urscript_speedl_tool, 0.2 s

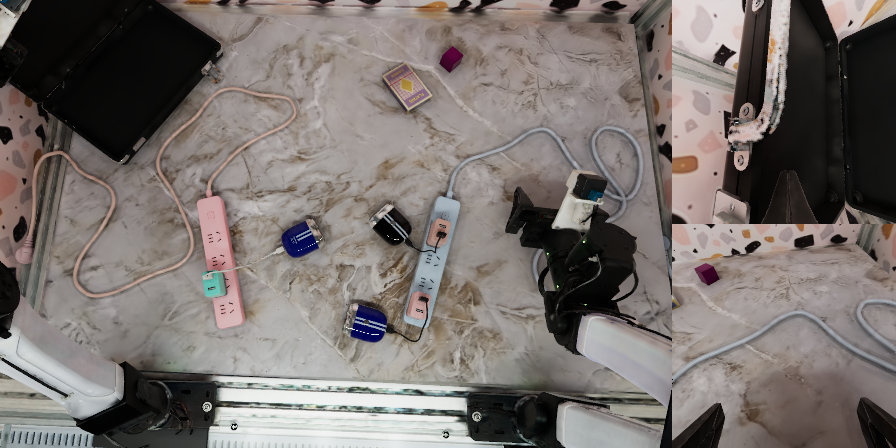R 356 707 213, 9 46 88, 99 3 -11, 94. L -510 566 443, -7 56 82, 64 66 -39, 0. Camera 769, -1 97 23, 100 1 0

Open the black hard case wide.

speedl(in_tool([0.000, 0.000, 0.000, 0.00, 0.00, 0.00]), a=5) # right
rq_move(0) # right
speedl(in_tool([-0.001, -0.003, 0.000, 0.02, -0.01, -0.01]), a=5) # left
rq_move(255) # left
